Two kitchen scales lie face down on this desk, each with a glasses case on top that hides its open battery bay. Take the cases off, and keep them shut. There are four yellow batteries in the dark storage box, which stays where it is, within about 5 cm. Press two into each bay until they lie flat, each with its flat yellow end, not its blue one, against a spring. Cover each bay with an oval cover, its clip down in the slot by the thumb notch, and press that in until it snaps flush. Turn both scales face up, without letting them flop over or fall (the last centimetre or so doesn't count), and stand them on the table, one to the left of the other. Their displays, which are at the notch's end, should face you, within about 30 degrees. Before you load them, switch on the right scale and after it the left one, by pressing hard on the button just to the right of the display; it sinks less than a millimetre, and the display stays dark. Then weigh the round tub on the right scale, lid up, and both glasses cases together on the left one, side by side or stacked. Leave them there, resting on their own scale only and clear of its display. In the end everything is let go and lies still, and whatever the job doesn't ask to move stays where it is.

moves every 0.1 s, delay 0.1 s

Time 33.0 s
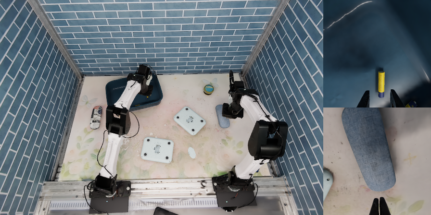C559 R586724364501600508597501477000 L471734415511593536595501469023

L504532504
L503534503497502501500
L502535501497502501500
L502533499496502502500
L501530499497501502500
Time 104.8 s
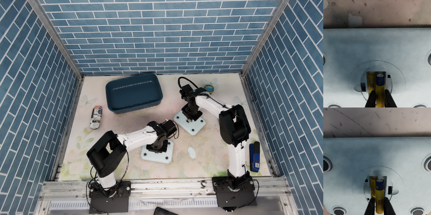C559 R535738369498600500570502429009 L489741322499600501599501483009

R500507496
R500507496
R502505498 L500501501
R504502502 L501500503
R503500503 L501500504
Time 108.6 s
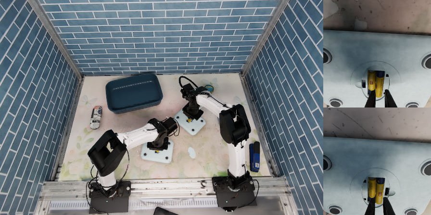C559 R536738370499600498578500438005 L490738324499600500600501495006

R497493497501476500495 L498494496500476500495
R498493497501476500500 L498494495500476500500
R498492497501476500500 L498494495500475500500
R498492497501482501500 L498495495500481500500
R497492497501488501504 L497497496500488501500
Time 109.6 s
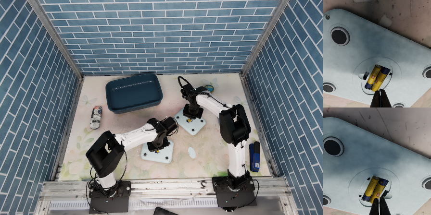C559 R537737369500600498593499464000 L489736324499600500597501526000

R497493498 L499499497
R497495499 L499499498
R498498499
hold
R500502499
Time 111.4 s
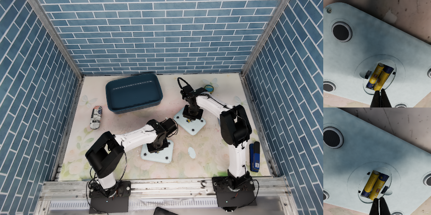C559 R536738367499600498594500466000 L489738323500600500596500527000

R498521503 L500523501
R498522503 L500525500
R498524503 L499526500
R498526503 L499527500
R499531501 L497531498498500503500
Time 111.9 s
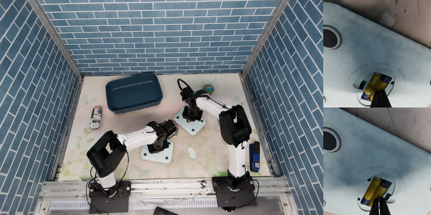C559 R536741368498600500594501466000 L490742324502600502596498526000

R499534501 L495528497498500503500
R499537501 L495528497498500503500
R499537501 L495527497498500503500
R499536501 L495527497498500504500
R499536501 L495528497498500504500
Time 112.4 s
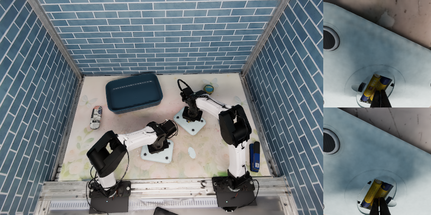C559 R536741368498600500594502466000 L490742324502600502596498526000

R499536501 L495527497498500504500
R499536501 L495527497498500504500
R499536501 L495527497498500504500
R499536501 L495518497498500504500
R499536501 L495509497498500504500
R499525501 L495500497498500504500
R499514500 L495491497498500503500
R499504501 L496482497498500503500
R500493500 L498474499
R499489501 L499478501
R499488502 L498488500
R499489502 L497497498
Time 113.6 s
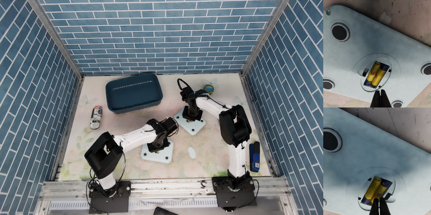C559 R536739368499600499594501466000 L490735323501600501596499526000

R499489501 L497500499
R499488502
R498486503
R498487503
R498489503
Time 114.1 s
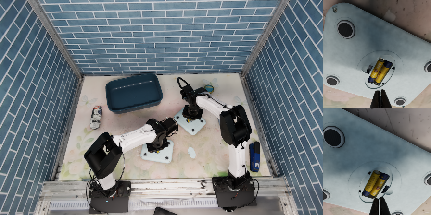C559 R536737367499600498594500466000 L489734322499600500596501526000

R498491503
R498492504
R497492505 L500502500
R497493504 L500502500
R499496502 L500502500
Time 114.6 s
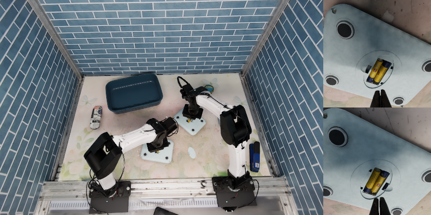C559 R535735368499600498594500466000 L489734323500600500596500526000

R500497501 L499502500
R500498501 L499502500
L500502500
hold
hold
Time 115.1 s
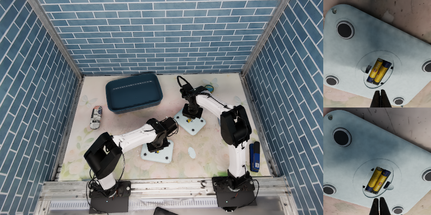C559 R535735368499600498594500465000 L489734323499600500596501526000

hold
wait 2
L486496505500496500514
L473492510500492500508
L465489512500491500505
L458485511500490500504
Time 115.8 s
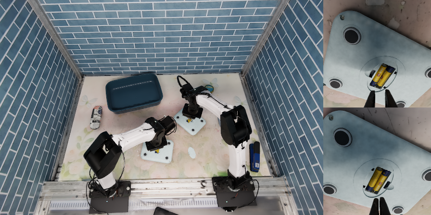C559 R535735368499600499594500465000 L484734326499600500594501533008

L457483509500491500506
L458485506499492500500
L457486506499492501507
L456487505499492501507
L459487504499492501500
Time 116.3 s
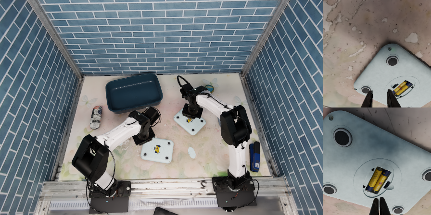C559 R535735368499600499594500465000 L469728332500600501588500547019

L458487504499492501500
L457487505499492501500
L459487505499493500500
L459487506499492500500
L460486508500493500500
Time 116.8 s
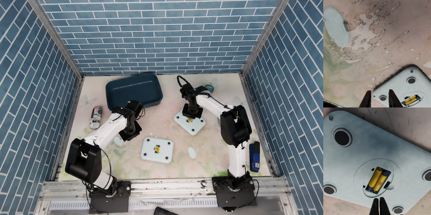C559 R535735368499600499594500465000 L452725336498600499580502560019

L464486509501493499500
L467490510502494499500
L471494508502495499500
L474497507502496499500
L480497507502497499500
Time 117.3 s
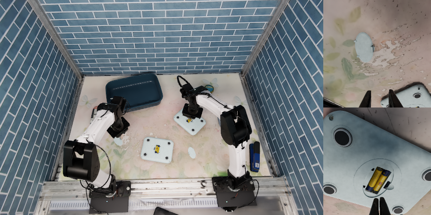C559 R535735368499600499594500465000 L438723340499600498572502570019

L488502506
L495506505
L498509504
L498511502
L497513499
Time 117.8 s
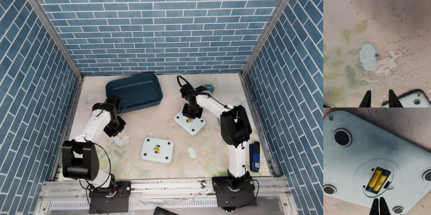C559 R535735368499600499594500465000 L435725342499600500571500571019

L497513499499500500500
L497513499
L497511499
L497508498
L497505498
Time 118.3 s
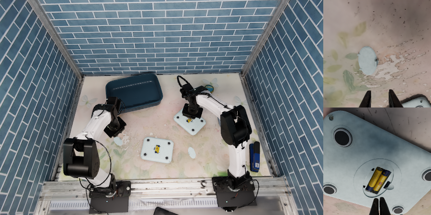C559 R535735368499600499594500465000 L435728342499600500571501571019

L498504497
L498505497
L498504497
L499502499
L499500500
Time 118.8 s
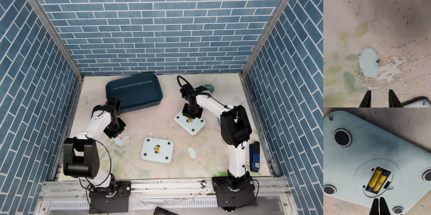C559 R535735368499600499594500465000 L434729342499600499571501571019

hold
hold
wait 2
R493492498499499508514 L500512499
R486483497499499516512 L499525500
R478476494498498523520 L498535500
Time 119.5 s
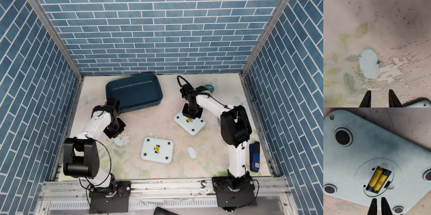C559 R534733368495600498594504466012 L434732340499600499571502571019

R475473493497498527512 L498539504501499500500
R474475491495497528519 L499529508503499499500
R473479489494497528513 L500519510504499499500
R472480488493496529519 L501509511505500499500
R471478488494496529513 L501506509503500500500
